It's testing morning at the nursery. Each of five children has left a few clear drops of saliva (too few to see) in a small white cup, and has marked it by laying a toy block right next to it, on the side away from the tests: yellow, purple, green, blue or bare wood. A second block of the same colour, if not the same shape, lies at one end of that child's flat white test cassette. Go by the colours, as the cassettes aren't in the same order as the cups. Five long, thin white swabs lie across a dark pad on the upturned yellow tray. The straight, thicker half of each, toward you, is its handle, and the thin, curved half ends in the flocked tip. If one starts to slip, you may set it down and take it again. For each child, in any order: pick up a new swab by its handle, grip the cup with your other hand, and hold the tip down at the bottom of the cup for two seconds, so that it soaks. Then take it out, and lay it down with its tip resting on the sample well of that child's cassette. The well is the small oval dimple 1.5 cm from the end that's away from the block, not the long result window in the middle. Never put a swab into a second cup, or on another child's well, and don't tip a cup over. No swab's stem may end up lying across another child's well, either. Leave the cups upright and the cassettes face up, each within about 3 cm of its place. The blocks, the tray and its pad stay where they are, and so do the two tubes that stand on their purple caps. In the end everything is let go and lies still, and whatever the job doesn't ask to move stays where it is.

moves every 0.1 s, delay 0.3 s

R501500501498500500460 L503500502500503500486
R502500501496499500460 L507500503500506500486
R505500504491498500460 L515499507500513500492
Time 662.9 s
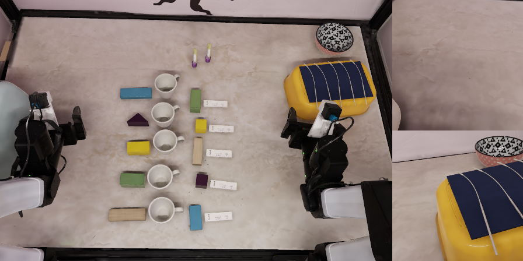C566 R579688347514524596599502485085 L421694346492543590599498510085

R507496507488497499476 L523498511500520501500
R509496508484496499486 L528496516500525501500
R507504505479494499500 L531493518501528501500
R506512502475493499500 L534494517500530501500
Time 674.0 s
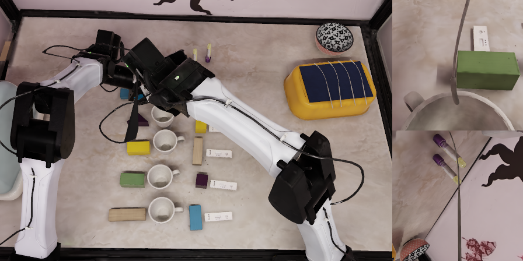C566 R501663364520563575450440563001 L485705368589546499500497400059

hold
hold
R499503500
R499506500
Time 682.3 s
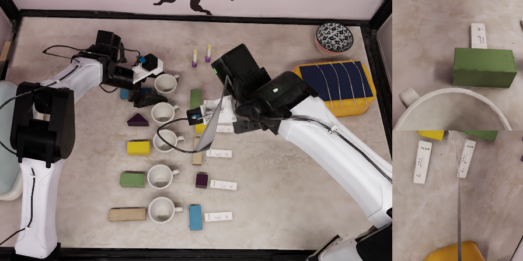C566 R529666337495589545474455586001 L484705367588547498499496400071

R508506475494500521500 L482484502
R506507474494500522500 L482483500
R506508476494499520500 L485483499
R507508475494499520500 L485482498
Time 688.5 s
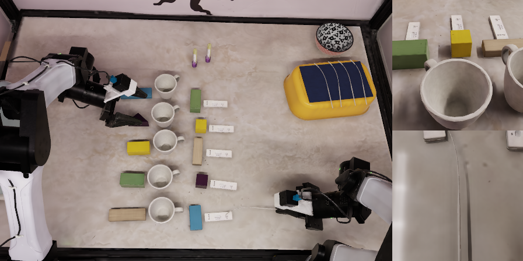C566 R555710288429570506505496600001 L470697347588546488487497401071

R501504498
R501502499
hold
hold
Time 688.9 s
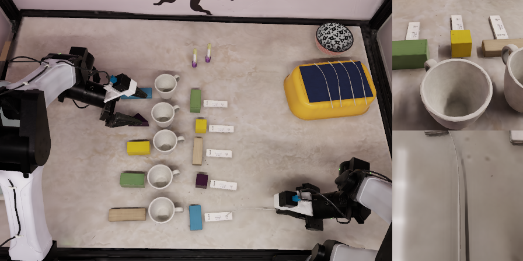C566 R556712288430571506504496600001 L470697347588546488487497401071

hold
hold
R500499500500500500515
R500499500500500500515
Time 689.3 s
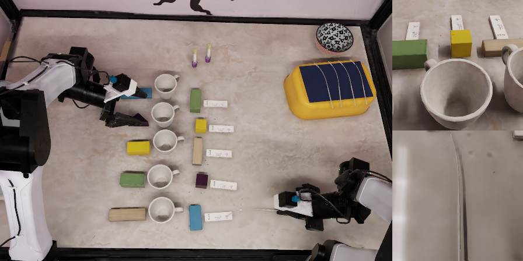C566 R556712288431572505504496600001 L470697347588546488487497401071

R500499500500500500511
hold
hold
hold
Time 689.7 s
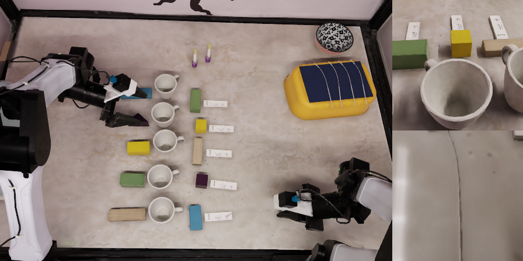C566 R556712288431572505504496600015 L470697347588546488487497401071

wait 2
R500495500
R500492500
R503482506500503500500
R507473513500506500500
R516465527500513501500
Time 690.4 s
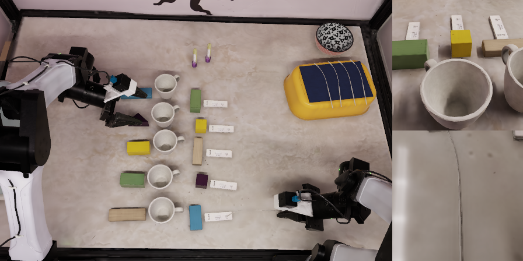C566 R556712287431572505504496600015 L470697347588546488487497401071

R522461535499519502500
R526459541497524503507
R526458544497526504507
R523463543498527505500
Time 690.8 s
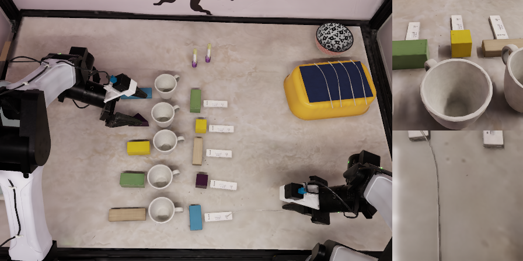C566 R560704293433573512510493599015 L470697347588546488487497401071

R520468540498527505500
R515477531498522505500
R517482534501524504500
R520485539503526503500
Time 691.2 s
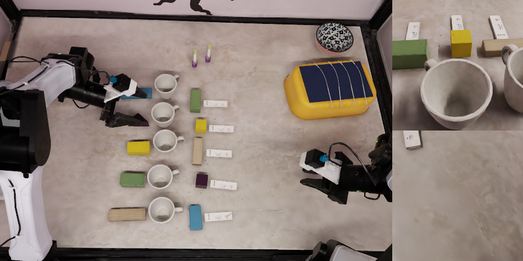C566 R570693308438573528536495593021 L470697347588546488487497401071

R523488544505529503500
R525489547506530502500
R527489548506531501500
R528491547506531500500
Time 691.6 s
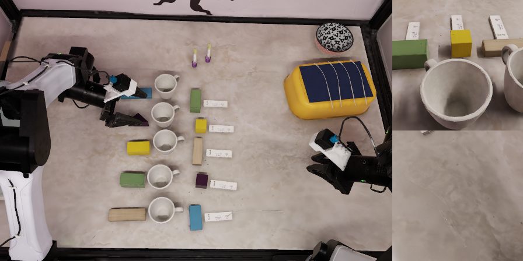C566 R574691314443574537554499584021 L470697347588546488487497401071

R529493546505532499500
R528494545505531499500
R528493546506532499500
R530493546506532499500
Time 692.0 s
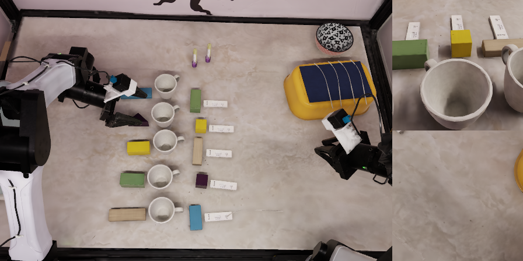C566 R581689325455573552576500565021 L470697347588546488487497401071

R530494546506532499500
R531495546505533499500
R529495547506530498500
R528494548507527497500
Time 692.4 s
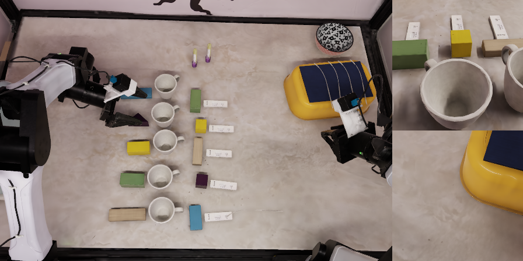C566 R588689335472573563591500541021 L470697347588546488487497401071

R524489542509519497500
R519489539511514496500
R515490536511509496500
R510493535510506496500
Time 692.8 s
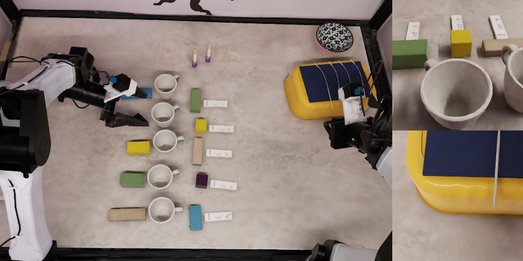C566 R594694343490576564599501515021 L470697347588546488487497401071

R509491533510504497500
R508489531511503497500
R508488529511502497500
R507489527510502497500
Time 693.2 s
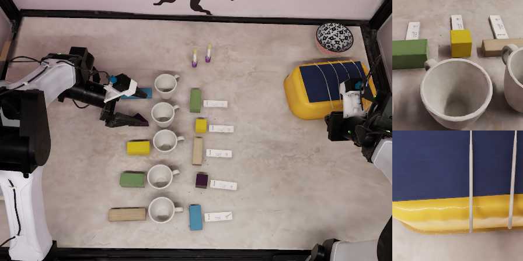C566 R596698348494576564600500509021 L470697347588546488487497401071

R506490526510502497500
R505488525510501496500
R505488525510501496500
R506489524510501497500
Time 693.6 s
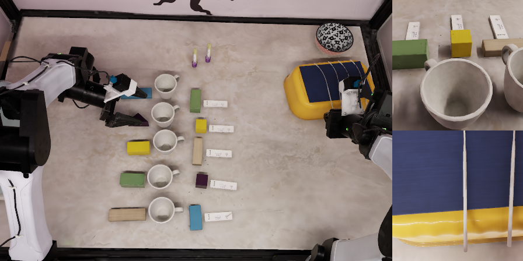C566 R596699350495576565600500507021 L470697347588546488487497401071

R506488522509501497500
R506486521509501497500
R506484520509501497500
R506484520509501497500
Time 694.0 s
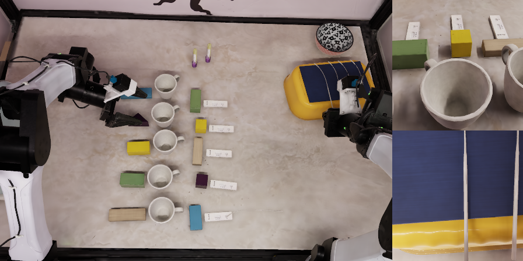C566 R596701351495575566600500507021 L470697347588546488487497401071

R506484520509501497500
R505486518508501497500
R503490513507501498500
R502494507504501499500
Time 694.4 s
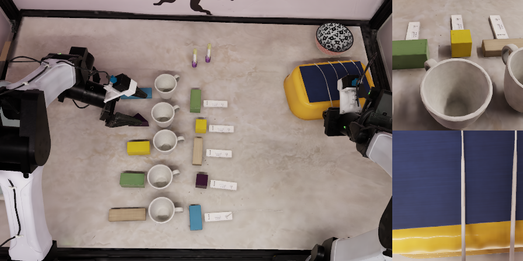C566 R597700353496574567600499507021 L470697347588546488487497401071

R501498503
hold
hold
R499502499
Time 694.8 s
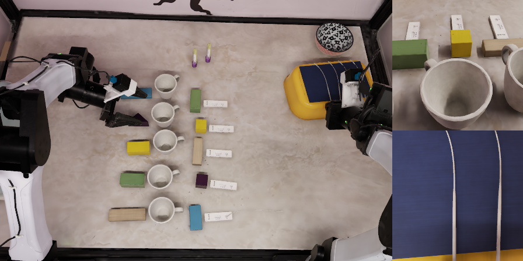C566 R598696357498570572600496506021 L470697347588546488487497401071

R499502498
R499502498
R499501498
R499501498
R500501499
R500501498
R500501498
R500501499
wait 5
R499501499
R498500499
R497500499
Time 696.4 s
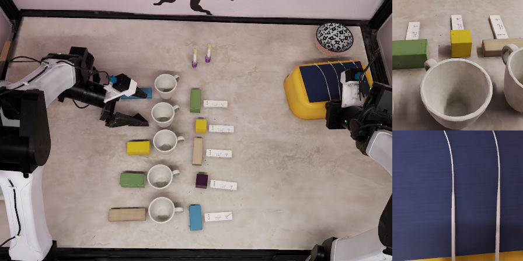C566 R598697357498570572600496506021 L470697347588546488487497401071

R496500499
R497500499500500500479
R498500499500500500479
R499500498500500500493
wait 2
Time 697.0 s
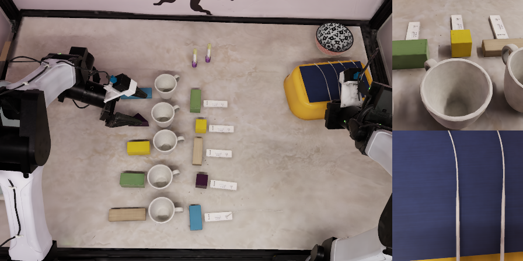C566 R597697357498570571600496506004 L470697347588546488487497401071

hold
R499494498 L502501500
R499489498 L503502500
R496479497500499498500 L506504499
R494470497500497496500 L510505499
R487466496500494491500 L513507497
R482466496501490486500 L515508496
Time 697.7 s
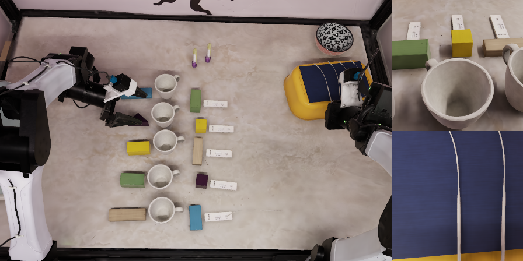C566 R597696356498571570600497506001 L470697348588546488488499401071

R475472492500487481500 L518508495
R472479489498485478500 L518507495
R472481488498485476500 L517506496
R473481488498485475500 L516505497
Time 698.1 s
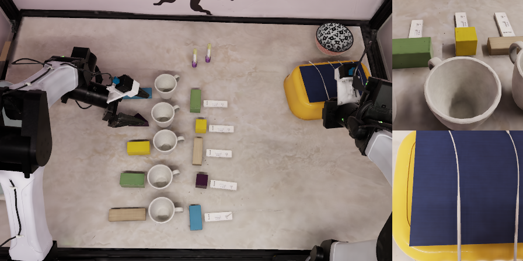C566 R591689354498571570599490513001 L472699348588546489488499401071

R473480488498485474500 L517503497
R472479490498485474500 L517503497
R471476492499485474500 L517503497
R471474493500486474500 L517502498
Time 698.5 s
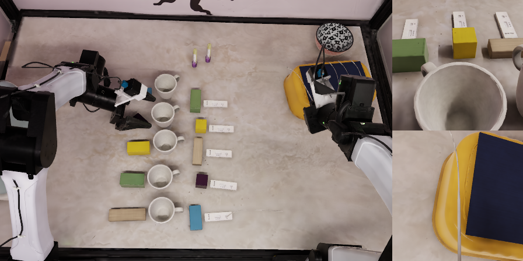C566 R579685350500574568590471531001 L476702347588546488488498401071

R471473493500487475500 L515501498
R471473493500487475500 L513500497
R484477496501492481500 L509499497
R484480497500493481500 L507497498
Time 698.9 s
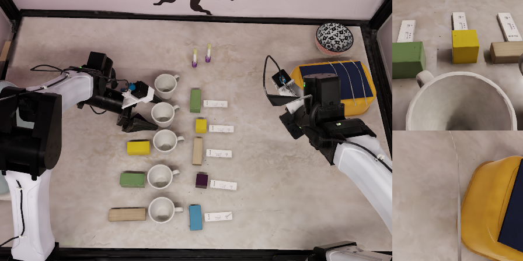C566 R565681347505575565574453549001 L480704347588546488488497401071

R480484496499492480500 L506496498
R482485498499493483500 L505496497
R476485497499491483500 L505496496
R476485497498491481500 L505497496
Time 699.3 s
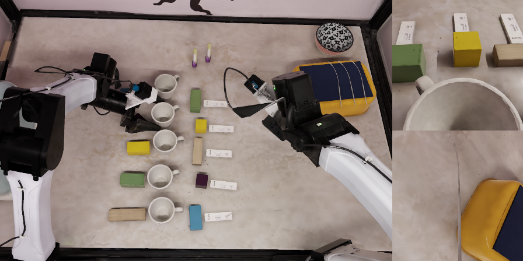C566 R555674345510574566557441557001 L481705347588546489489497401071

R480486499499493482500 L505496497
R474486497499491482500 L503495499
R474486496498491481500 L501494500
R477486498499493482500 L500494501
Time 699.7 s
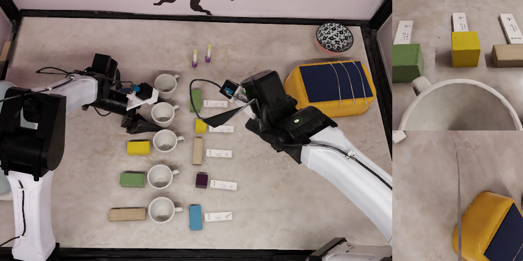C566 R545671343513573567541435564001 L482706346588546488488496401071

R473486497499492482500 L500496501501500500481
R474487496499492480500 L500499501501500500481
R478488497499492482500 L499500500500500500490
R475488496499492481500 L499500500500500500493
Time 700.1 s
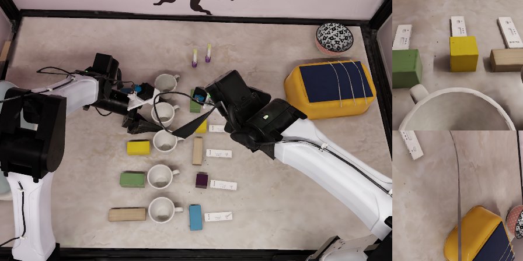C566 R532667342516572567522431569001 L483704346588546488488497401063

R475488495498491480500 L500500500500500500493
R476488497499492482500 L500500500500500500494
R474491496498491481500 L500500500500500500504
R476492496498491480500
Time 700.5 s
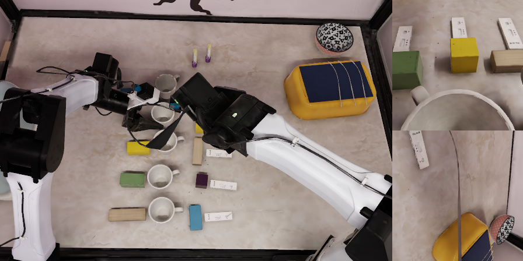C566 R522664341519571568506430571001 L483704346588546488488497401059

R479493498499492481500
R482499498499492481500
R487502499499492481500
R488503502499493482500
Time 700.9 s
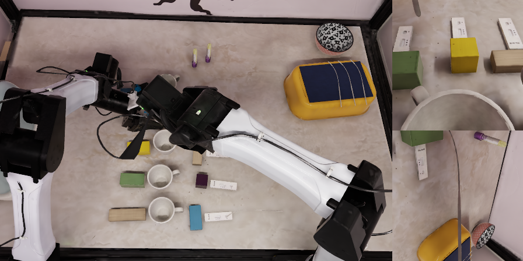C566 R509661340521569570488431572001 L483704346588546488488497401059

R489502502499493484500
R492501502499494486500
R495501502500495488500
R496501503500495489500
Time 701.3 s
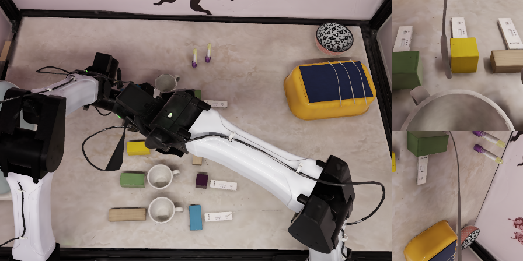C566 R503662339524567570476434571001 L483704346588546488488497401059

R496502503500496489500
R495502503500496489500
R496502503500497491500
R498502502500497491500
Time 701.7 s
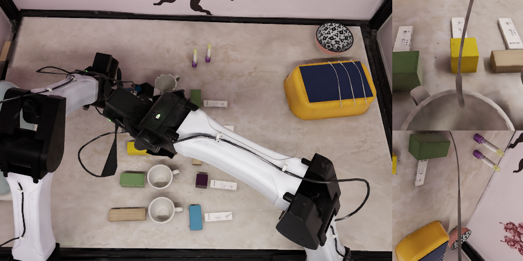C566 R500663339525566571468437571001 L483704346588546488488497401059

R499501502501497492500
R500499502501498493500 L500499500500500500490
R501499503501498494500 L500500500500500500504
R501500503501499494500
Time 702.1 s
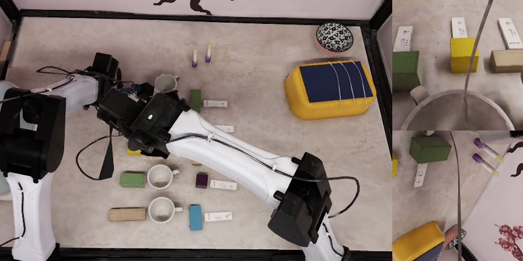C566 R498664339526566571463439570001 L483704346588546488488497401059

R502500503501499495500
R502500503501499495500
R502500502501499496500
R501500502500500497500
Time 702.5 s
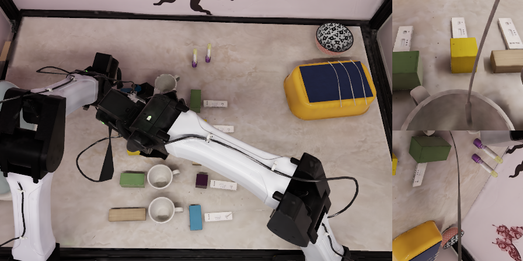C566 R498664339526565571461440570001 L483704346588546488488497401059

R501499501
hold
hold
hold
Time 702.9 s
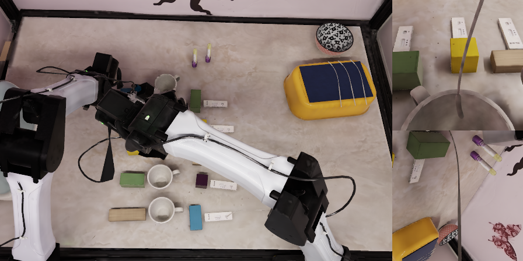C566 R498664340528564572459440569001 L483704346588546488488497401059

hold
hold
hold
R500503500
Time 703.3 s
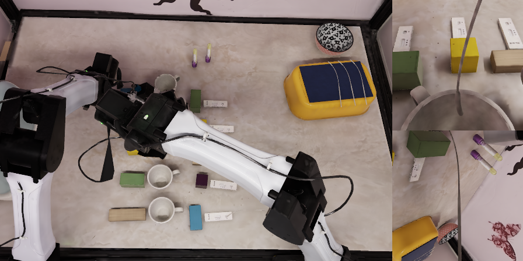C566 R498664340529564572458441569001 L483704346588546488488497401059

R499506500
R499508500
R498511500
R498513500
R497512501
R497513501
R496513501
R497514500
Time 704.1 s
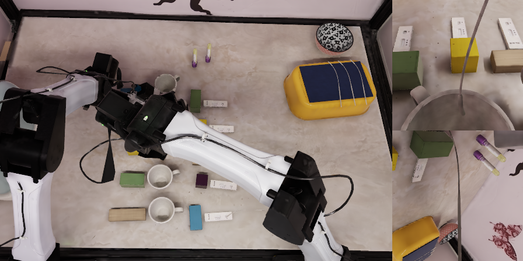C566 R498666340529564571458442570001 L483704346588546488488497401059

R496515500
R496516500
R496515500
R496516500
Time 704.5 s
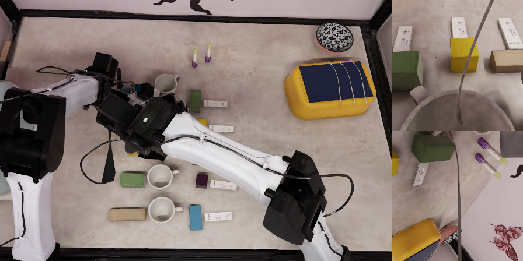C566 R498668340529564571458442569001 L483704346588546488488497401059

R496517500
R496516500
R496516500
R496516500
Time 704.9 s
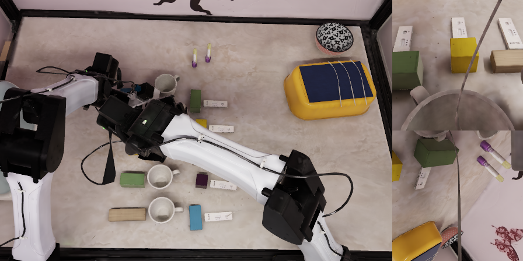C566 R498670340529564571458442569001 L483704346588546488488497401059

R496516499
R496517499
R495517499
R495516499
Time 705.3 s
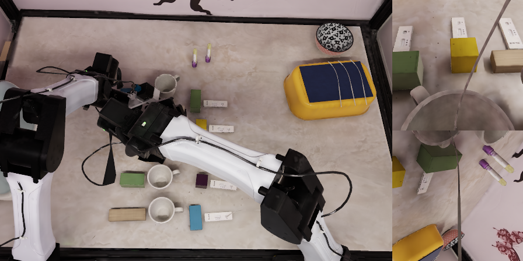C566 R497673341529564571458442569001 L483704346588546488488497401059

R495516499
R496516499
R496516499
R496517499
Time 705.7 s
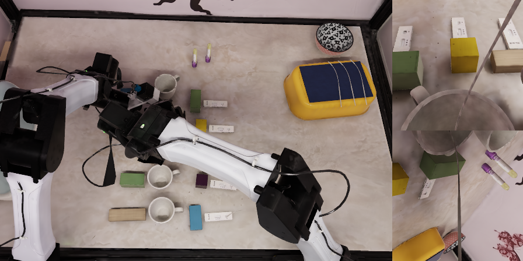C566 R497676341529564571458442569001 L483704346588546488488497401059

R496517499
R497516499
R497516498
R497517498
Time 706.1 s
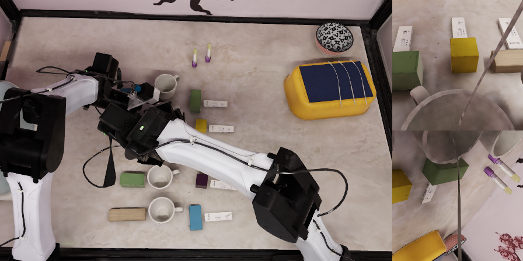C566 R496678341529564571457442569001 L483704346588546488488497401059

R497516498
R497517498
R497517499
R498517499
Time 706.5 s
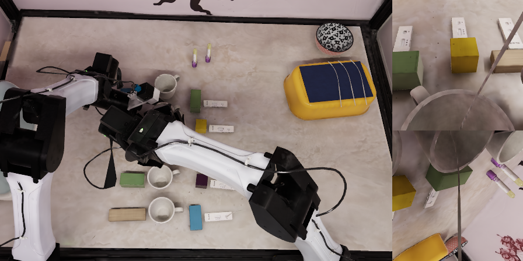C566 R496680341529564571457442569001 L483704346588546488488497401059

R500500500500500500500
R500500500
hold
hold
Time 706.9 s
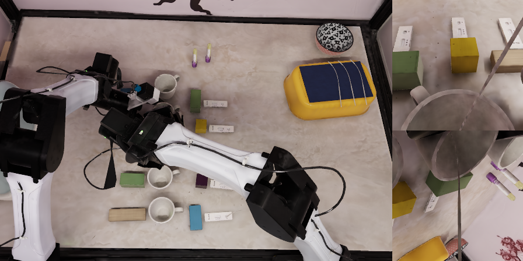C566 R496682341529563572458440568001 L483704346588546488488497401059

hold
hold
hold
R499502500
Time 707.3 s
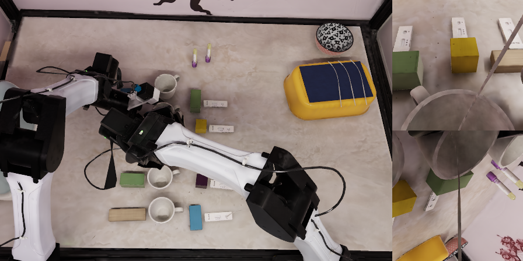C566 R496682341529563572458441569001 L483704346588546488488497401059

R499502500
R499502500
hold
hold
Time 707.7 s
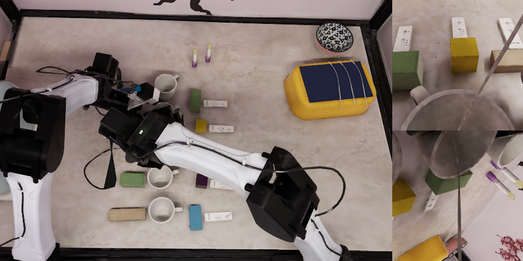C566 R496682341529563572458441569001 L483704346588546488488497401059

hold
hold
hold
hold
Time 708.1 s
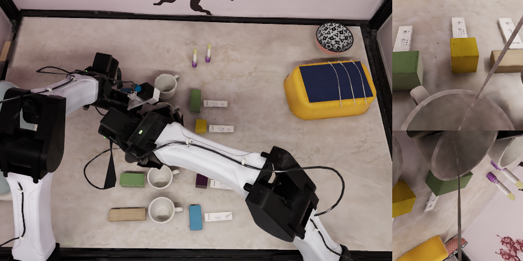C566 R496682341529563572458441569001 L483704346588546488488497401059

hold
hold
hold
hold
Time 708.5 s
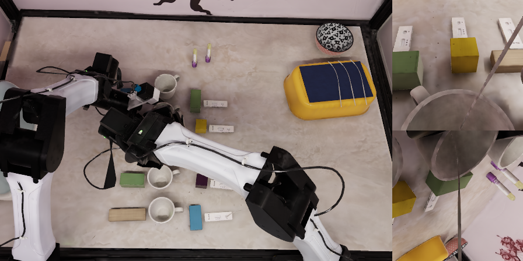C566 R496682341529563572458441569001 L483704346588546488488497401059

hold
hold
hold
hold
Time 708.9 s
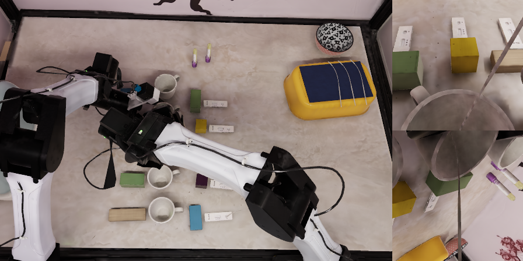C566 R496682341529563572458441569001 L483704346588546488488497401059

R501499499
R501497499
R502489498500500501500
R504481497
R507467497
R509454498
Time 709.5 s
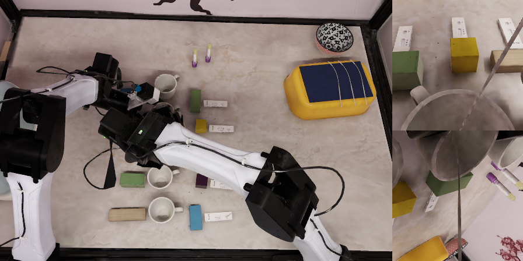C566 R496682341529563572458441569001 L483704346588546488488497401059

R511443498
R514437497502500502500
R514447497
R521453495500501504500
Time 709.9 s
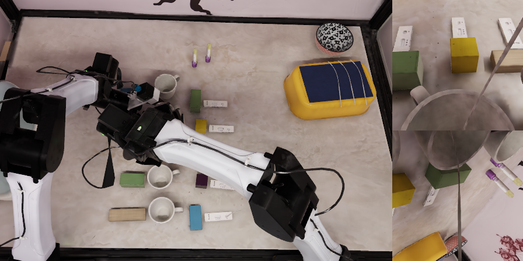C566 R496677341529564571457443570001 L483704346588546488488497401059

R527459493498502506500
R537467489495503512500
R543473486494504518500
R547483482491504522500
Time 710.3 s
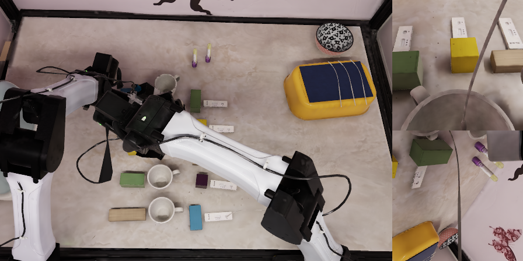C566 R498664340527566570459442570001 L483704346588546488488497401059

R542490482491504526500
R523494489495502521500
R519500488494501521500 L499499500500500500514
R519505487494501523500 L498499500500500500513
